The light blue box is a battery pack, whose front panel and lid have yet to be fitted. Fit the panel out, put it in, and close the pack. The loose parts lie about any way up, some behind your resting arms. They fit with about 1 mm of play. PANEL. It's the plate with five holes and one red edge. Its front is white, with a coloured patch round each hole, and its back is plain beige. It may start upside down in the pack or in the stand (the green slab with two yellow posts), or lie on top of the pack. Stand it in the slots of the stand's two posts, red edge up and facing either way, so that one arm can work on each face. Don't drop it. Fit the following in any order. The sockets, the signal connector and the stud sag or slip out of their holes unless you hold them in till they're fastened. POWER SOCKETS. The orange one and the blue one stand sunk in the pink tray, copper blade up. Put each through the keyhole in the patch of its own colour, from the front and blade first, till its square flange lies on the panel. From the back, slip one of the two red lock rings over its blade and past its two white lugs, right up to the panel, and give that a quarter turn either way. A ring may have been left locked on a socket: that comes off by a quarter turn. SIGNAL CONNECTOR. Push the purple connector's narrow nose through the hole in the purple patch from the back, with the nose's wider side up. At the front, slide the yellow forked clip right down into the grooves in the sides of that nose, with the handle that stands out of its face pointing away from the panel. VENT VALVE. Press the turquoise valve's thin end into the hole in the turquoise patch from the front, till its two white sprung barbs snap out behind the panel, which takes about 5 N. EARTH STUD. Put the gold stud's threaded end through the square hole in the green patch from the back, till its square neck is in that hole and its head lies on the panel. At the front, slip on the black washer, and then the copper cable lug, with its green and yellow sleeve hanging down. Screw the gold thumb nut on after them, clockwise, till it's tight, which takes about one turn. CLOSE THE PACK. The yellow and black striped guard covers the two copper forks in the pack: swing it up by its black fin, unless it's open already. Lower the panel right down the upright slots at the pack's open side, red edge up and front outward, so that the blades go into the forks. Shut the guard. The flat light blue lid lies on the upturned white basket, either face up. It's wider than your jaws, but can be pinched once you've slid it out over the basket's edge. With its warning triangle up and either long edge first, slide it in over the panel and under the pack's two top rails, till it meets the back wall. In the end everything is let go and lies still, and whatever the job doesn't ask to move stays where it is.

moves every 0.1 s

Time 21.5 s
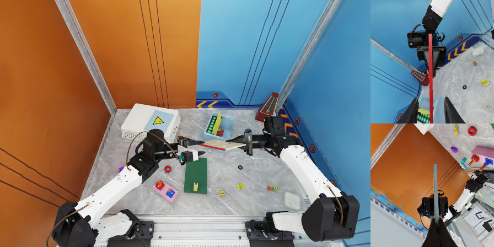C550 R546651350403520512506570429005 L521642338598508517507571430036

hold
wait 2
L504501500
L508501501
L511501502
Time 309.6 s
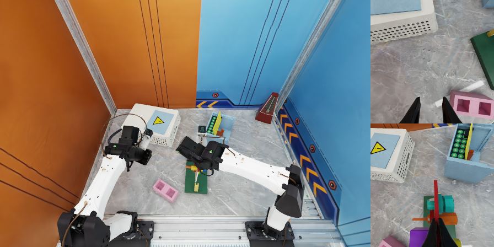C550 R517671354500573569600506494005 L458683354520588544591500458031

R503482500505502499495
R502484501505502500495
R500483501505502501495
R500481502506501501495
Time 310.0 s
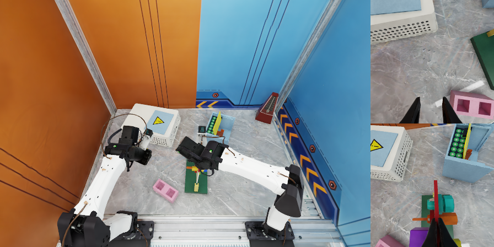C550 R518671353501573568600504494005 L458683354520588544591500458031

R499482502506501502495
R500485502505502501495
R502489502504502501495
R503492502503502501495
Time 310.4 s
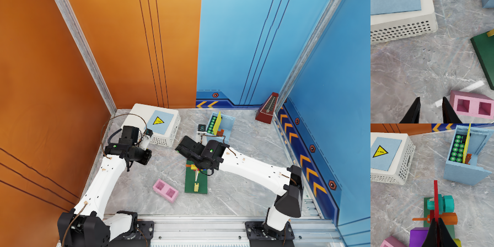C550 R517668354500571570600505494005 L458683354520588544591500458031

R503496501
R502498500
hold
hold
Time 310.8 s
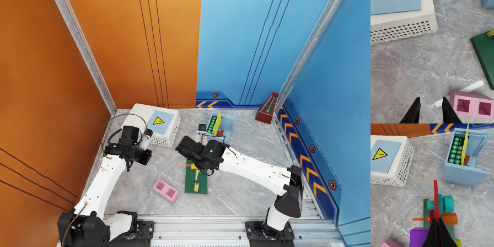C550 R517667354501570571600505493005 L458683354520588544591500458031

hold
R514493503500501500495
R527487507499502500495
R526488505
R534487508498502499495
R535490509497502498495
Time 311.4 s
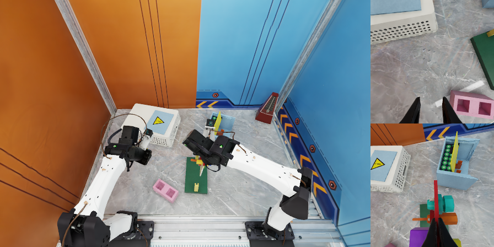C550 R524662356503569573599508489005 L458683354520588544591500458031

R539493511495502497495
R530497508495500497495
R529498509495499497495
R528498511494499498495
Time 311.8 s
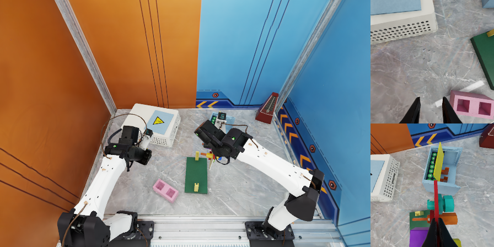C550 R537657362509569572598505483005 L458683354520588544591500458031

R532498515494500498495
R525499511494499499495
R523497514495499500495
R521495518496498501495
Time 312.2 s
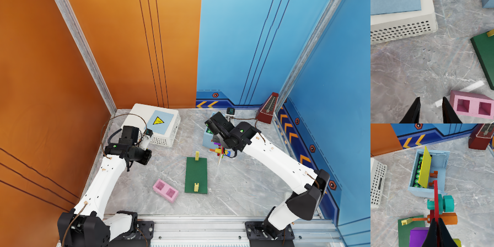C550 R547657367515572568597501477005 L458683354520588544591500458031

R524493524496499502495
R518494520497499502495
R515498524497499501495
R512505528496498501495
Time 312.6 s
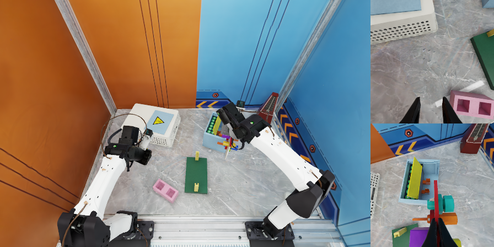C550 R557654374518572567596502472005 L458683354520588544591500458031

R514509535495499501495
R509511530495498501495
R507513533496498501495
R504513536497498502495
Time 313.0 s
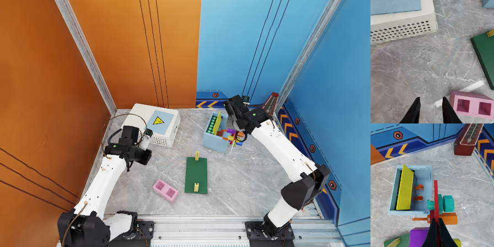C550 R564656382523574564595499468005 L458683354520588544591500458031

R505513544497498502495
R502512537498498503495
R503514538498499502495
R500514537498498503495
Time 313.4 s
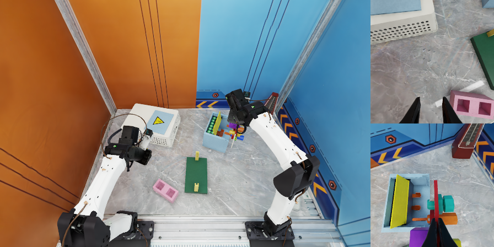C550 R569658392526575561593497464005 L458683354520588544591500458031

R500514539498498503495
R499517535497498503495
R499515525497498502495
R497513521498497502495
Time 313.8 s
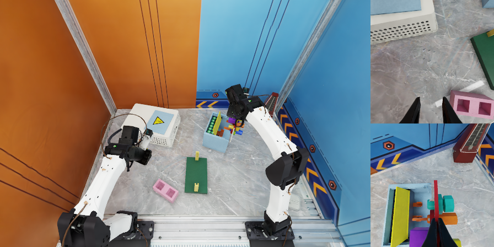C550 R571661401527575561592497462005 L458683354520588544591500458031

R496513518498497502495
R496513518498497502495
R497514518497497503495
R498514517497497502495
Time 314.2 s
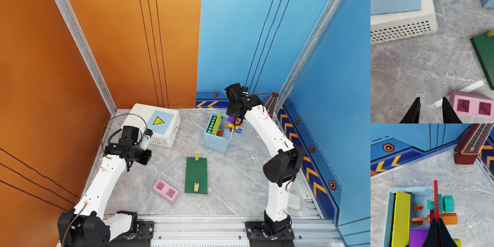C550 R571662404528575560592497461005 L458683354520588544591500458031

R497513516497497502495
R497513515497497502495
R496513515497497502495
R497514512497497502495
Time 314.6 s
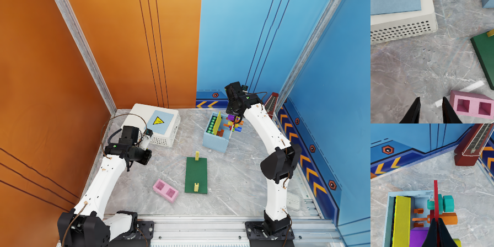C550 R571662407528575560592497461005 L458683354520588544591500458031

R496513509497497502495
R496512507497497503495
R496512507497497503495
R496512507497496503495
R495511507497496503495
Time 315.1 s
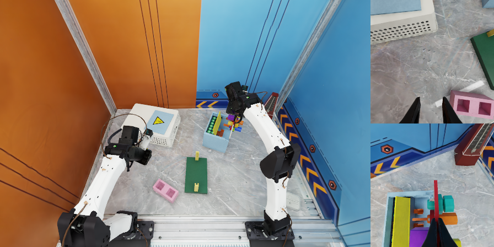C550 R572664408528576559592497461005 L458683354520588544591500458031

R495510507498497502495
R495506505
R496502502
R498497502
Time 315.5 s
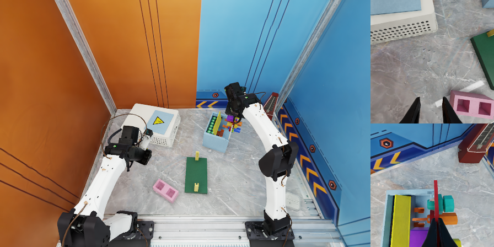C550 R571667409525578558593497463005 L458683354520588544591500458031

R499497501
R500497501
R500497501
R500498500
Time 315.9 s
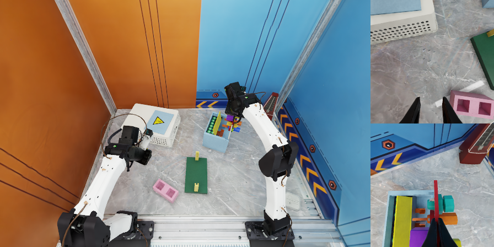C550 R570666410525577559593498463005 L458683354520588544591500458031

R500498499
R500498499
R501498499
R501498499
R501499499
R501498499
R501498499
R501499499
R500498498505500498495
R499497497509500497495
R499494495514501495495
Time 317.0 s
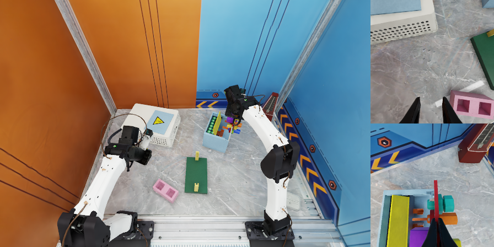C550 R571669409526577559593497463005 L458683354520588544591500458031

R496482497520500494495
R494480500519500495495
R496486504515500497495
R498493508511501498495
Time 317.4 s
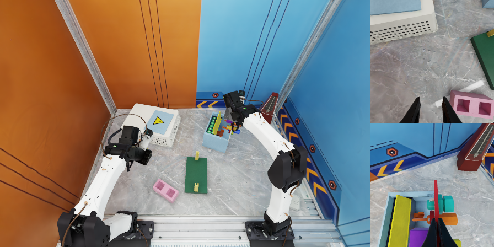C550 R570667406529567568593497464005 L458683354520588544591500458031

R500499507507501499495
R500502505505501499495
R500505503503501499495
R499502500503501499495
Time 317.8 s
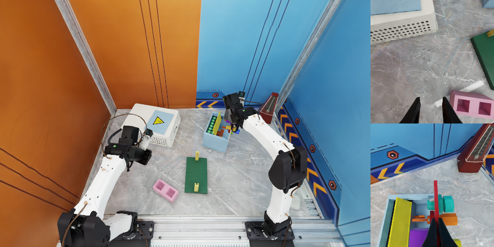C550 R570669407529564571593498463005 L458683354520588544591500458031

R499499499503501499495
R498497497503501499495
R497495495503500500495
R497494495503500500495
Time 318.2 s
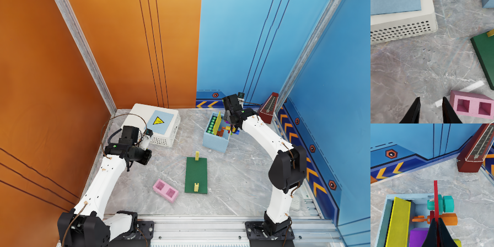C550 R570670407530564571593498463005 L458683354520588544591500458031

R497493495
R497492495
R497492495
R497492496
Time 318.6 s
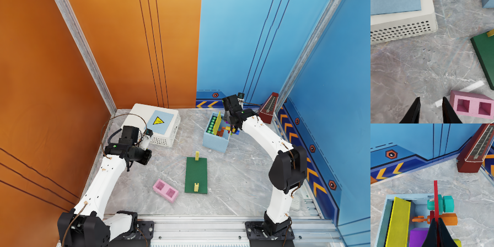C550 R570670407531563571593498462005 L458683354520588544591500458031

R498493496
R498496497
R499499498
R499502499
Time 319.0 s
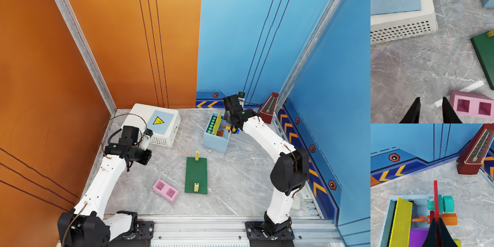C550 R569667406530561573593499463005 L458683354520588544591500458031

R499504500
R500503500
R500504500
R499503500
R499503500
R500503500
R500503500
R499503500
R500505500
R500507501
R500509501498500501495
R500510502
R501512502
R501514502497500501495
R501515503496500501495
R501517503496499501495
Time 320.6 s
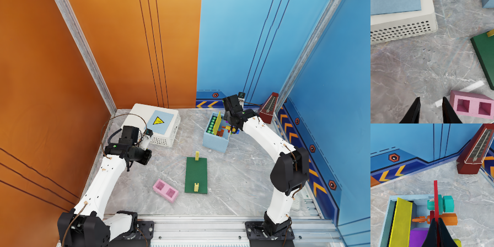C550 R569668406530561573593499462005 L458683354520588544591500458031

R501518503496499501495
R501520504495499501495
R501520503495499501495
R501519503495499501495
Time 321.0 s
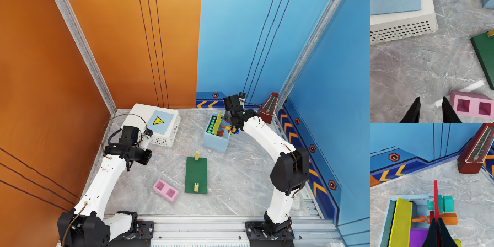C550 R570668406529562573593500463005 L458683354520588544591500458031

R500518503495499500495
R500518503496499500495
R500518503496499500495
R500518503496499500495
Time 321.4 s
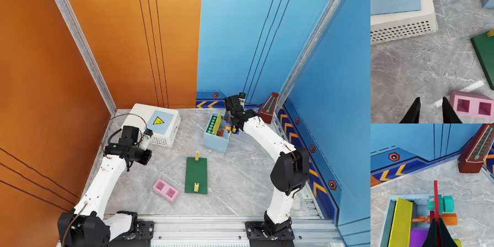C550 R570669407529563573593501463005 L458683354520588544591500458031

R500516502496500499495
R500513502496500499495
R500508500
R500502499
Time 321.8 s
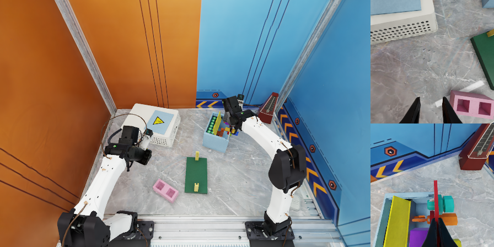C550 R570673408529565571593499463005 L458683354520588544591500458031

R501498498
R501498498
R500498498
R500498498
R500498498
R501498498
R500498498
R500497498
R500498498
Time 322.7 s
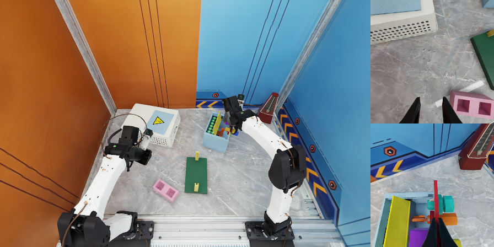C550 R570673408529565570593499462005 L458683354520588544591500458031

R500498499
hold
hold
hold
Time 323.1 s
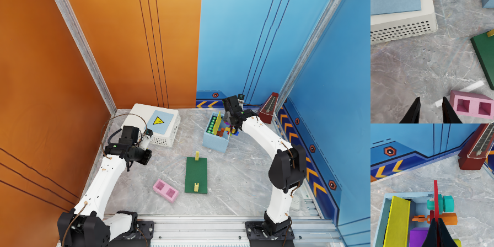C550 R570673407529565570593499462005 L458683354520588544591500458031

hold
R499502501499499500495
R499505503498499501495
R498507504497499502495
R497510506496499502495
R497514506497499502495
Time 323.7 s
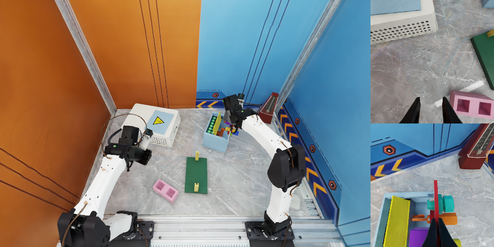C550 R570673408529567569593498463005 L458683354520588544591500458031

R497518506497499502495
R497521505498499502495
R497524505
R497526504
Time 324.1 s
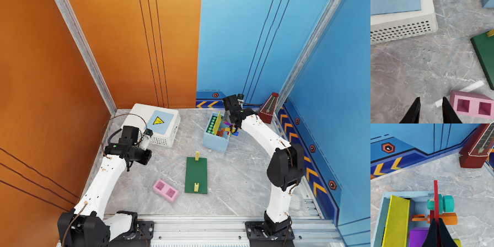C550 R570675408528567568593498463005 L458683354520588544591500458031

R497527504
R497529504
R497531504
R498534504
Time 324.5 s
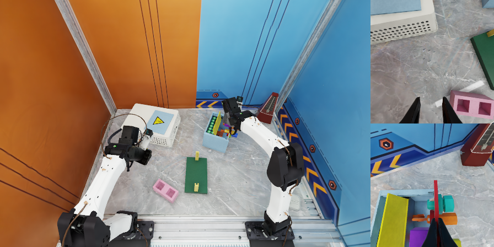C550 R570679408528568568593499463005 L458683354520588544591500458031

R498535504
R498535503
R498534503
R498534503
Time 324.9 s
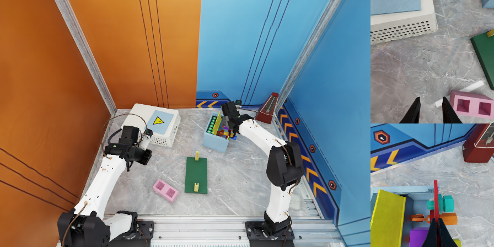C550 R570684408528568568593499463005 L458683354520588544591500458031

R498534503
R498528503
R498527503
R498525503
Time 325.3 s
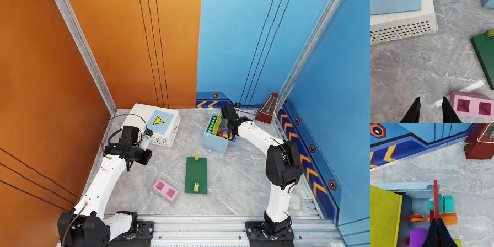C550 R570689408528568567593499463005 L458683354520588544591500458031

R498527503
R498523503
R498523503
R498523503
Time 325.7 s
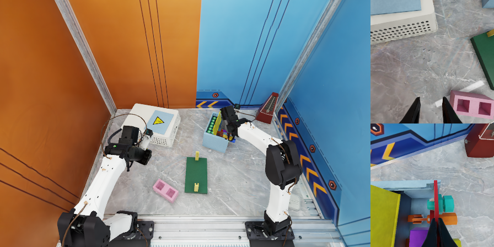C550 R570692408528568567593499463005 L458683354520588544591500458031

R498526503
R498526503
R498523503
R498520503
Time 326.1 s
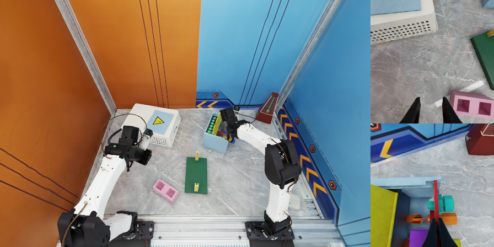C550 R570694408528569567593499463005 L458683354520588544591500458031

R497517503
R498517502
R498514503
R497508503
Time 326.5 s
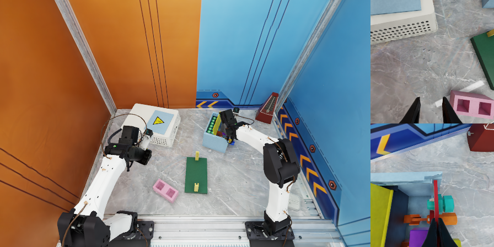C550 R570698408528569567593499462005 L458683354520588544591500458031

R497502503
R498501502
R498501502
R498501502
R498501502
R498501502
R498501502
R498501502
R498501502
R498501502
R498502502
R498504502
R498504502
R498504502
R498504502
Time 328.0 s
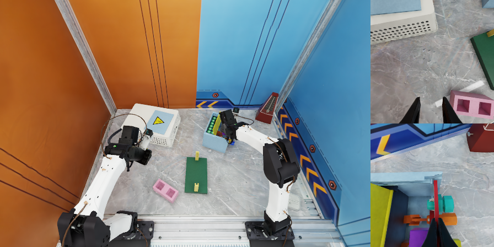C550 R570698408528569567593499462005 L458683354520588544591500458031

R498504502
R498504502
R498504502
R498504502501499501514
R498504502501499501514
R498504502500500501511
R503500500
